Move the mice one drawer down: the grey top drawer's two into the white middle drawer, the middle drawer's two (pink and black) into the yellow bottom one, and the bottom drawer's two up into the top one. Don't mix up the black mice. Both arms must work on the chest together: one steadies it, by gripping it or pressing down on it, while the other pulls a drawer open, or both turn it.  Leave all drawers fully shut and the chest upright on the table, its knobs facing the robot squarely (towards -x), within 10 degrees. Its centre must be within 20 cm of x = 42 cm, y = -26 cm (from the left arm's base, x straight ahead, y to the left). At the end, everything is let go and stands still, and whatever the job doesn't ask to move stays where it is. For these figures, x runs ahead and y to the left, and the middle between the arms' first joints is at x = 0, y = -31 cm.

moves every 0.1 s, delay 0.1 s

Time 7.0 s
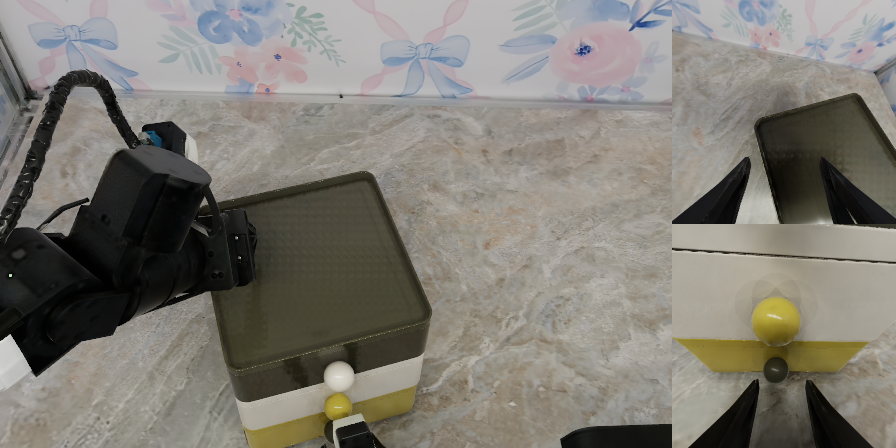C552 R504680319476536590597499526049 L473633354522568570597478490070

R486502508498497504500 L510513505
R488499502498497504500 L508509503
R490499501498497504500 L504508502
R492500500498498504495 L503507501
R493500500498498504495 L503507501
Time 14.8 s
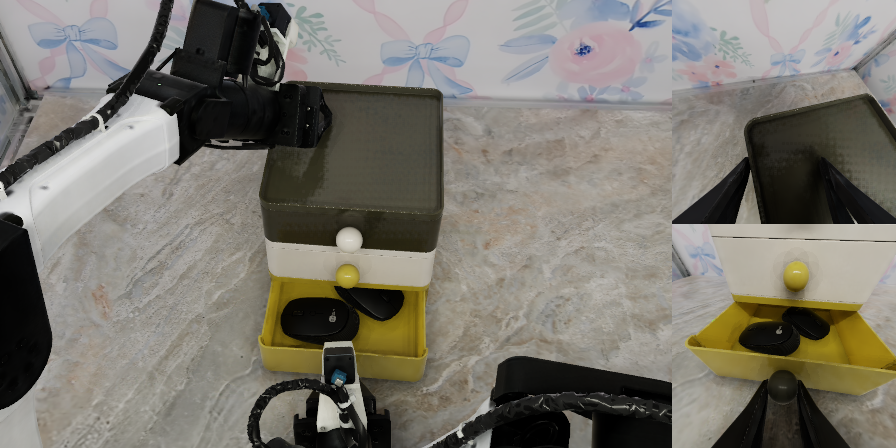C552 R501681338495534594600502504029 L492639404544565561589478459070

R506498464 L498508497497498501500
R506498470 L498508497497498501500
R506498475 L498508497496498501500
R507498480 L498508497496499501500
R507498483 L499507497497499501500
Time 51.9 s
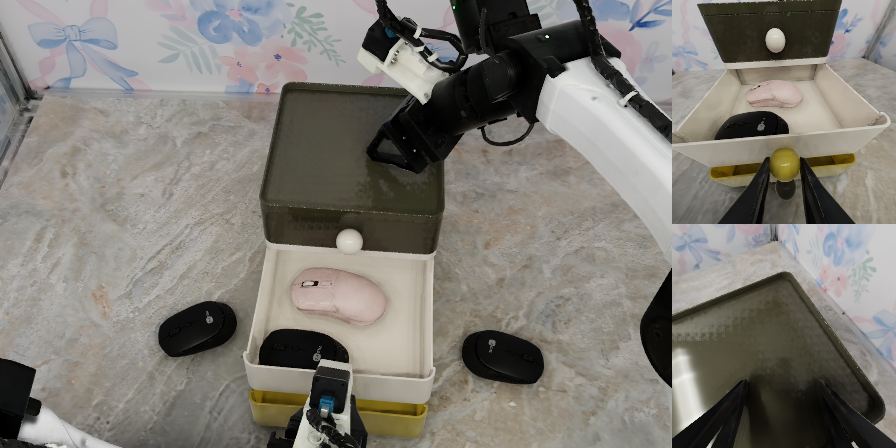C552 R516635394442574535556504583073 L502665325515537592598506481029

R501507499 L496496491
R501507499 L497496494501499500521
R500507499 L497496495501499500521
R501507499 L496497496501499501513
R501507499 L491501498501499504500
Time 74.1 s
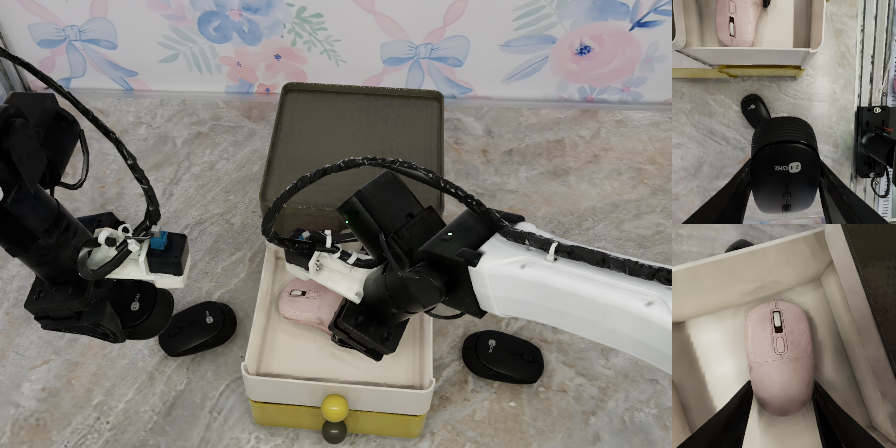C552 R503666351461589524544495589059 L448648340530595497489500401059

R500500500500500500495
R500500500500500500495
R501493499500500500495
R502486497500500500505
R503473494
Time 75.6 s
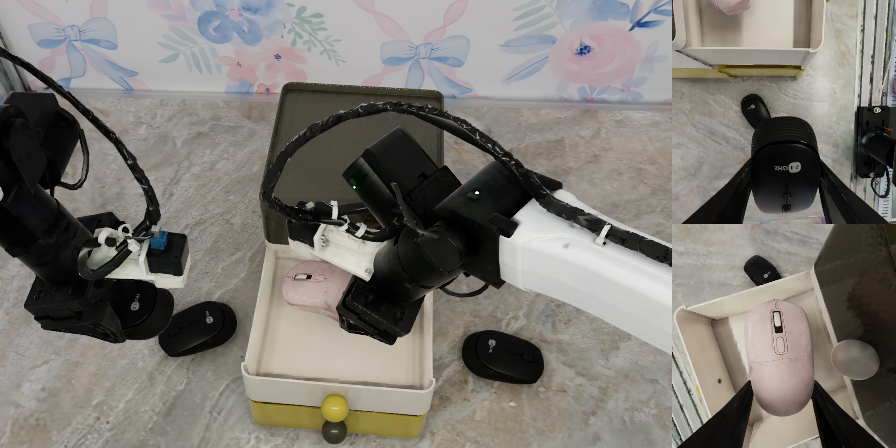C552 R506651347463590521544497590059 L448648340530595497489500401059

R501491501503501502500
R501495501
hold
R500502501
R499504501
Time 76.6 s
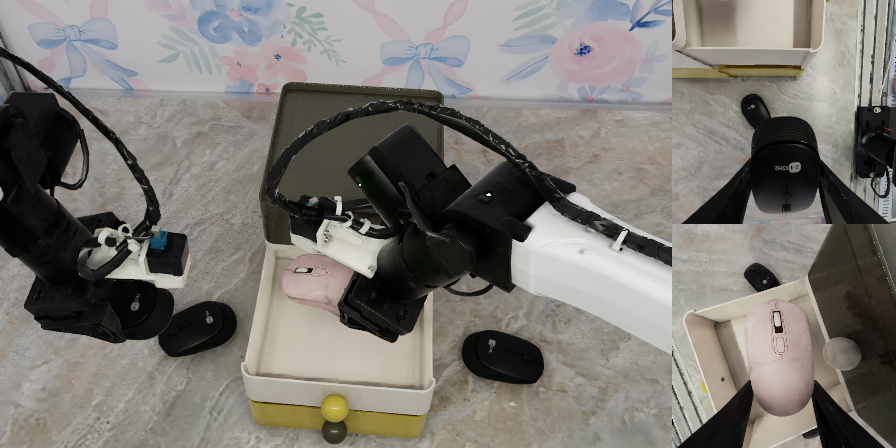C552 R506649347461589524545495589059 L448648340530595497489500401059

hold
R501499485499505499500 L500513500501503499500
R503497471500511499500 L501526500503506499500
R505494463500514500500 L502533500503508499500
R507488462501517501500 L503533502505510499500
R510487465501521502500 L504531506508510499500
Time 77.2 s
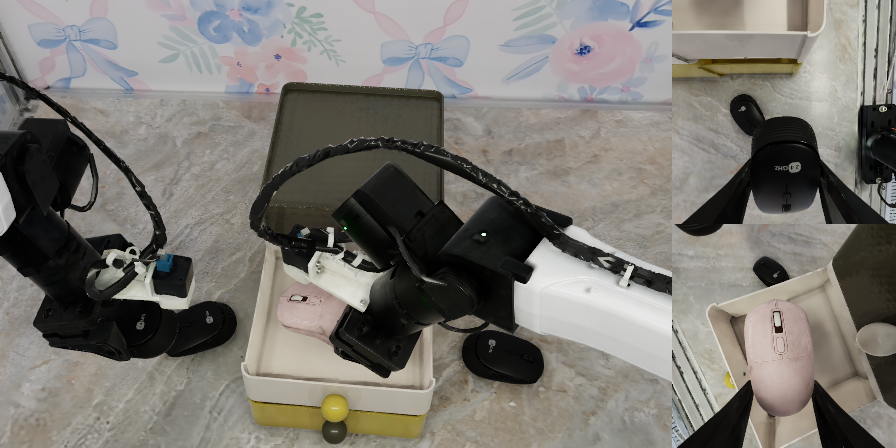C552 R505649337463589526549495587059 L448656338530595494486498401059

R513492464500523500500 L504532506508511498500
R516497462500524499500 L503521505507508498500
R517499463500525499500 L503509506506506499500
R519499466501525499500 L503502506505504499500
R520502467501526499500 L503501503503504499500
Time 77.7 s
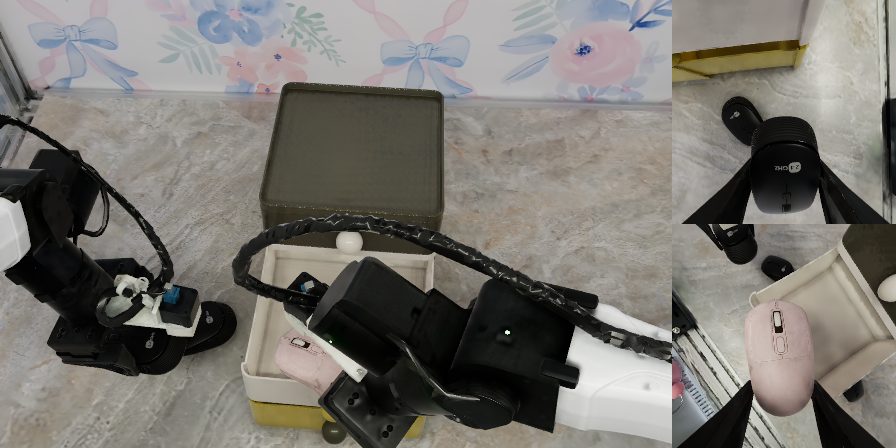C552 R505646319467588534565496575059 L448665339531595497479504402059

R522504468502527499500 L503501500501503499500
R522506472502526498500 L502501498501503499500
R524511474503527498500 L502501498
R526515476503529498500 L502500498
R525516483503526497500 L502499499
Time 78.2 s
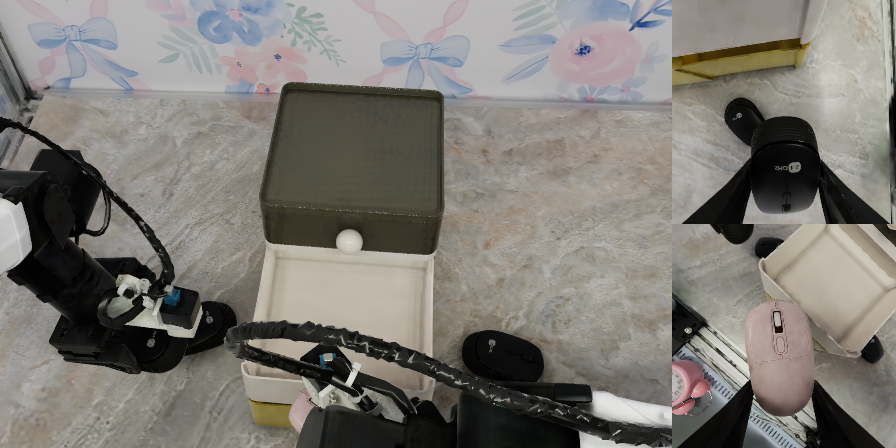C552 R507647302474588540581498558059 L448666340531595498477506403059

R526522488503526496500 L502499499
R528529491502528495500
R526527495503523495500
R524523510503519495500
R521517528503516496500
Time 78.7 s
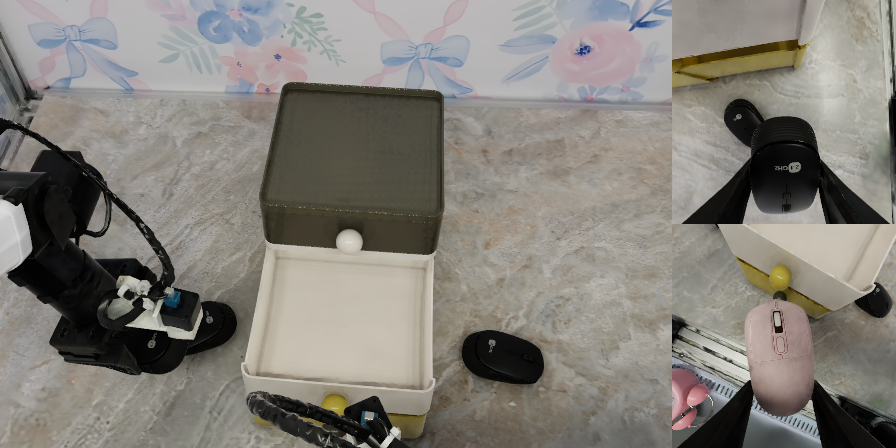C552 R513657294486590542593498535059 L449666339531595498476506403059

R517510536503512496500
R512504536504507496500
R507498530503501497500
R507498528503499497500
R508498535503498496500
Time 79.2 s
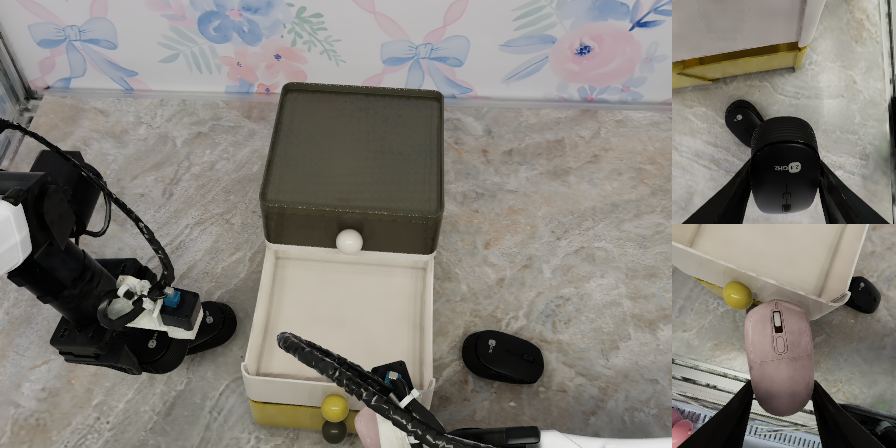C552 R517660304493590544597497522059 L449666339532595498476506403059

R509498542503498496500
R509498542503498496500
R509498543503497496500
R508498543502497496500
R508498544502497496500
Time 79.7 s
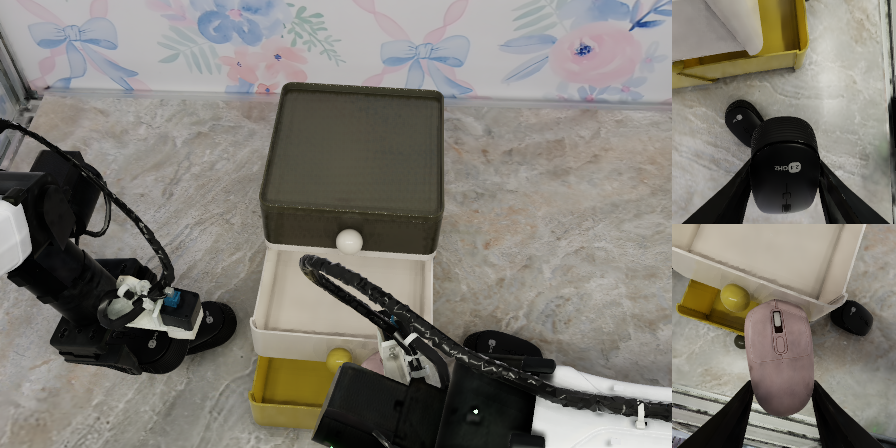C552 R519660319493590544598497521059 L449666339532595498476506403059

R507499547502497496500
R504499548502497496500
R501498547502497497500
R499496547503497498500
R498496546503496498500
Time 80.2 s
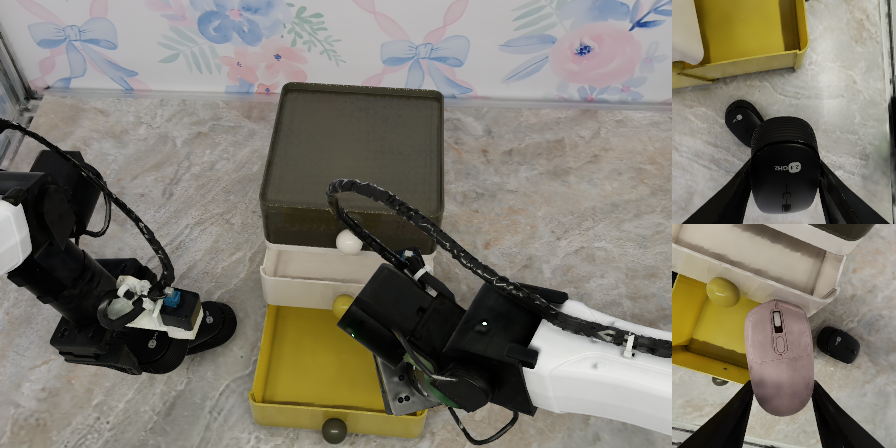C552 R523661335495590543598496521059 L449666339532595498476506403059

R497496534502497498500
R496496522502497499500
R495496496502496499500
R494496478502495499500
R496496476502496499500
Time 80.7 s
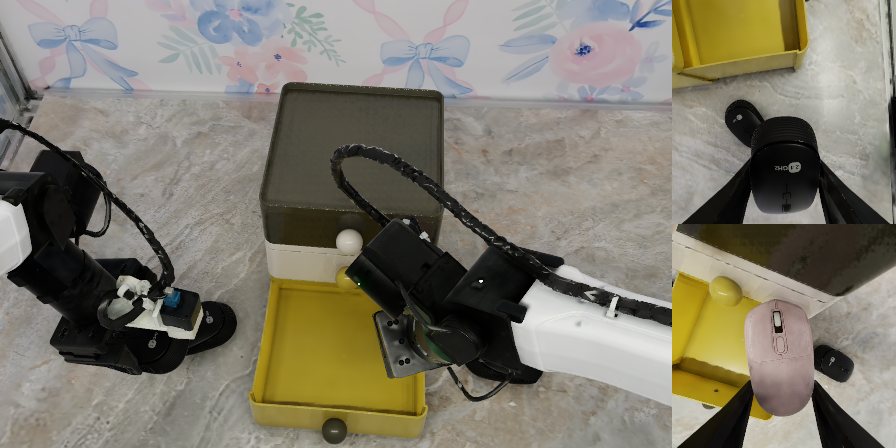C552 R522661342494590544597495524059 L449666339532595498476506403059

R499495480502490498500
R502495489503486497500
R498497493503480495500
R491497494503476495500
R483497496503473496500
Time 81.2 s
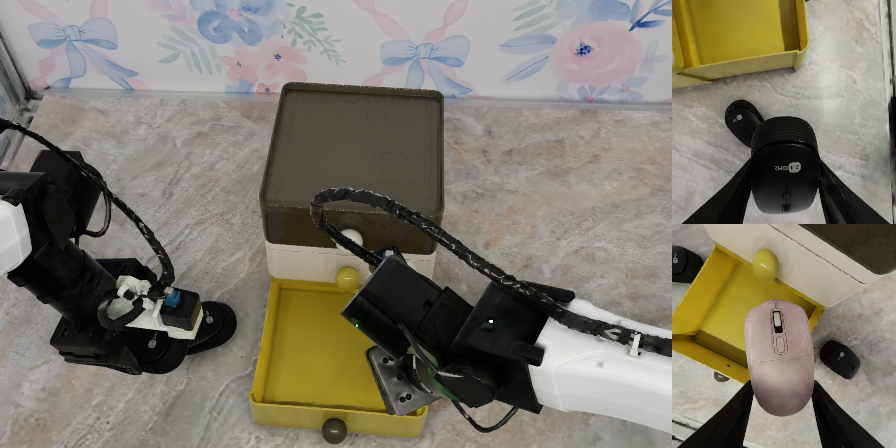C552 R520661335488589544592493540059 L449666339532595498476506403059

R480497498503471496500
R480499502503470496500
R479501506503470496500
R480505513503470496500
R481508517503472496500
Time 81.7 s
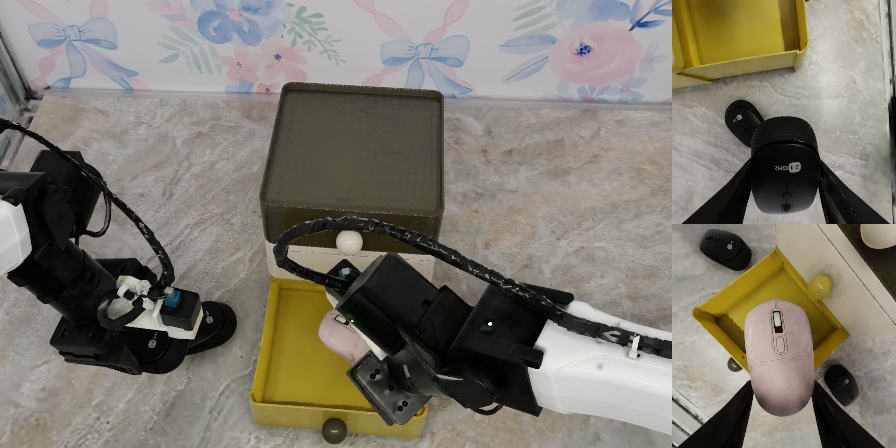C552 R513660334476589540573489568059 L449666339532595498476506403059

R485506516503478497500
R486504514503482499500
R488502513502485500500
R490503514502487500500
R492504513501489499500
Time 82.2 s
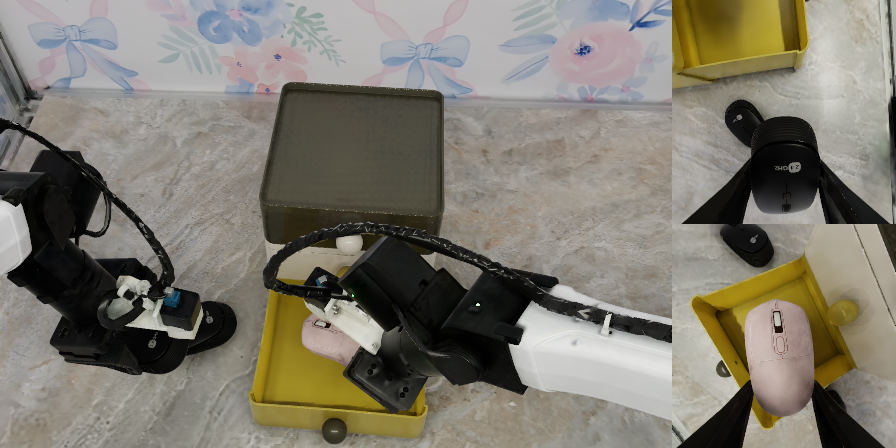C552 R510664338471589536555485582059 L449666339532595498476506403059

R492503512501490500500
R492503511501491500500
R492502512501492500500
R492502511501493500500
R493500509501495501500
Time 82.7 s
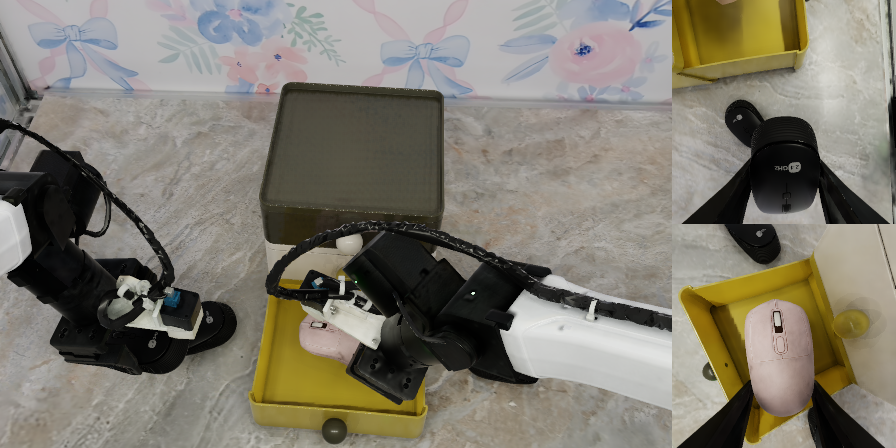C552 R510667341470589533546483587059 L449666339532595498476506403059

R493498507501496501500
R494496506501497502500
R495497506
R495497505
R496498505
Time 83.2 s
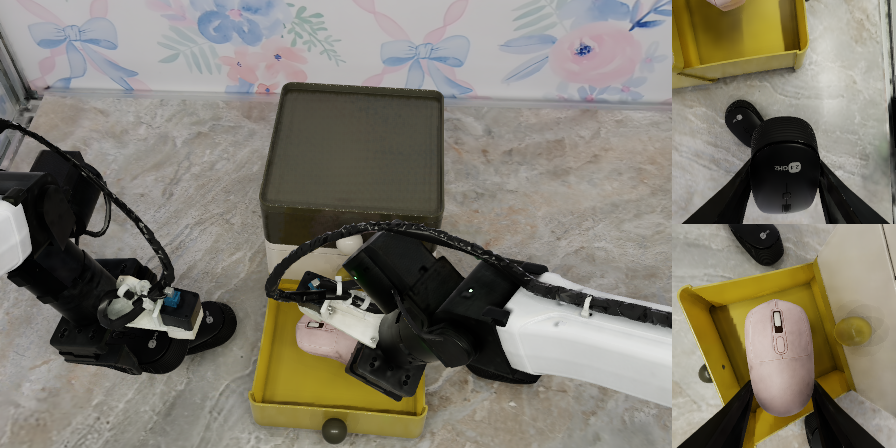C552 R509667342468589533543483588059 L449666339532595498476506403059

R496498504
R497498503
R498499502
hold
hold
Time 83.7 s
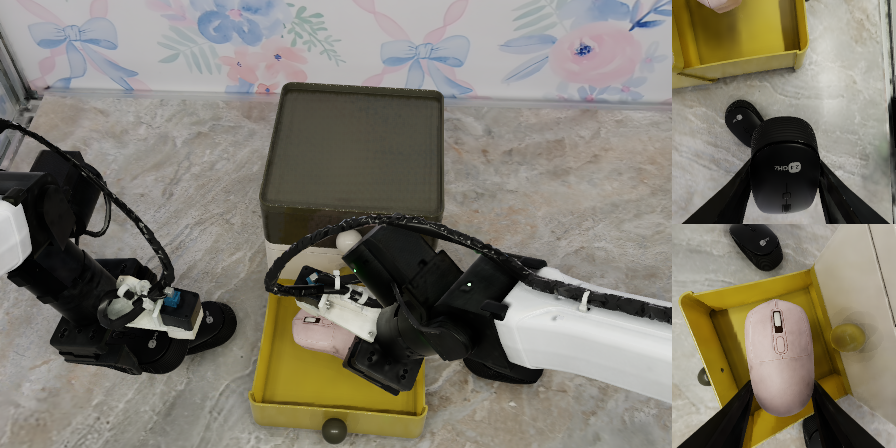C552 R508666343467589533543483589059 L449666339532595498476506403059

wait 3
R501505503
R502510507
R502520512
R503527515
R503533515
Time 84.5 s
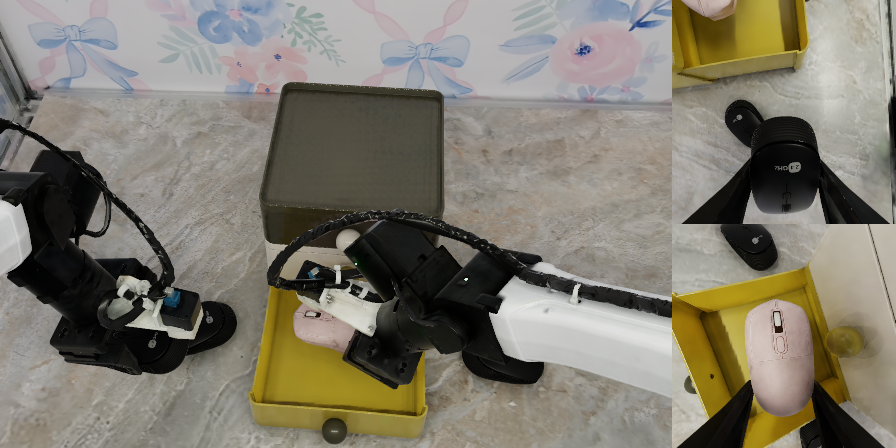C552 R508669346467588533544483588059 L449666339532595498476506403059

R503536513
R503531510
R501526508
R501517504
R501513501
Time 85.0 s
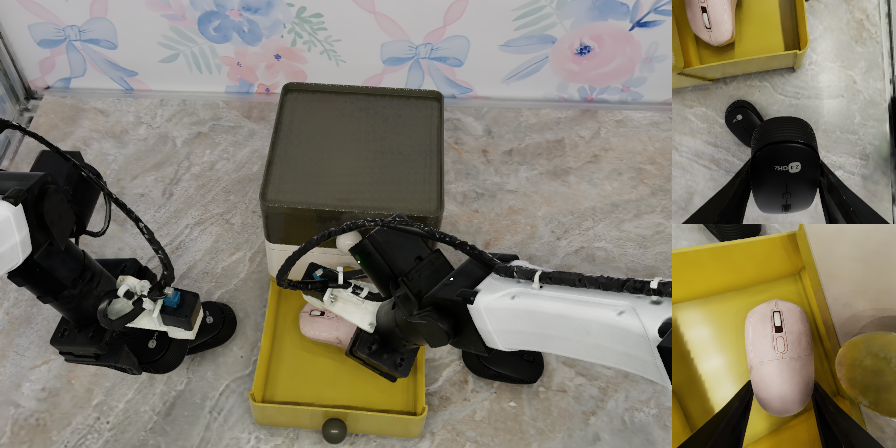C552 R509680353467589533544483588059 L449666339532595498476506403059

R503510497499499499514
R504510495498499499511
R505510494498499498506
R506511493497500498500
R507511492497500497500
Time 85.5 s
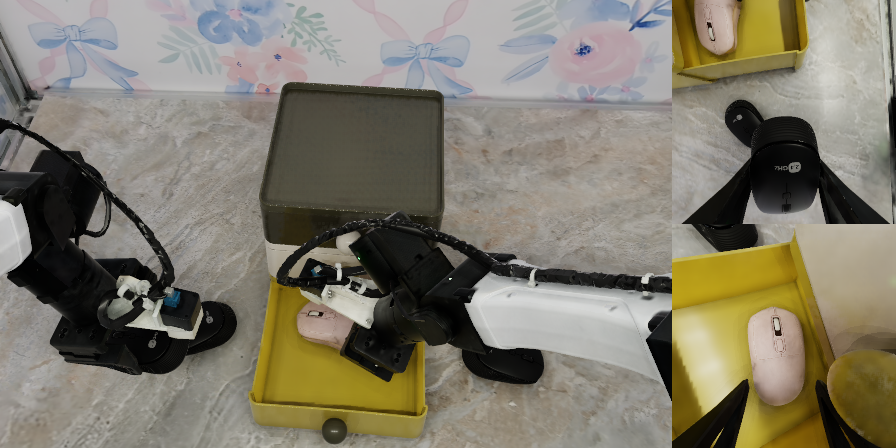C552 R508680354465587535543482588070 L449666339532595498476506403059

R507512492497500497500
R507511492497500497500
R505509494498500498500
R505495490
R506482486
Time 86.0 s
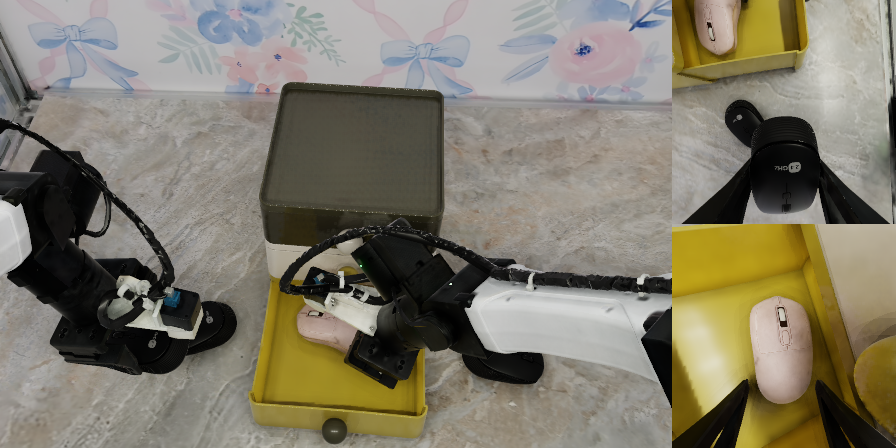C552 R509682353467589533543483589070 L449666339532595498476506403059

R509468481 L513499500
R510455477 L527499500
R510451475 L536498501
R515460475501504502495 L539498502
R521470476501508504495 L539498505500495500500
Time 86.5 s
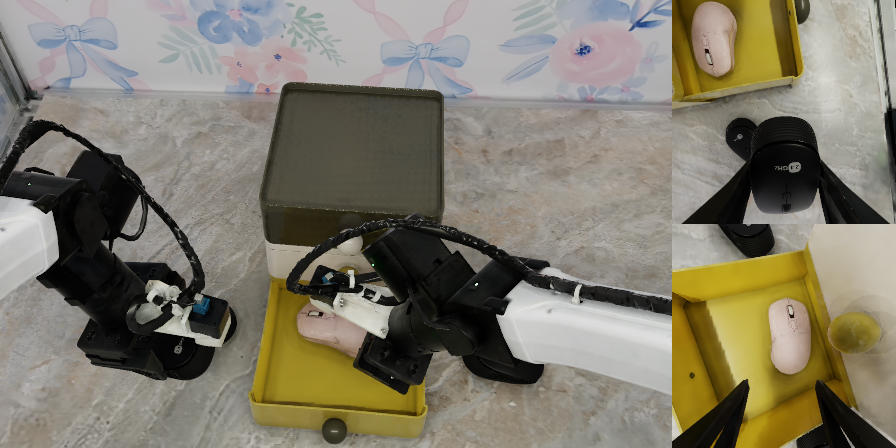C552 R511671346465588533542483589069 L458666337532595496471505404059

R522478479501510505490 L535498507501495500500
R526483480501513507490 L536498509501494500500
R528485483503515509490 L539498511502494501500
R527487485503514509492 L537498512502495501500
R528487487505515511495 L539498513502494501500
